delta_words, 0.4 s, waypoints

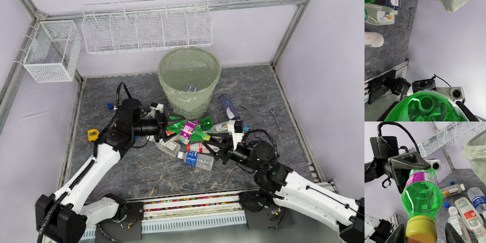R 75 662 294, -89 -5 45, 36 50 79, 46. L -24 651 348, 93 29 22, 23 -93 29, 57. Camera 940, -2 87 49, 100 2 0

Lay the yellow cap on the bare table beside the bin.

R left 1 up 8 tipaway 1 tipleft 1 close 4 L right 0 tipaway 0 close 41
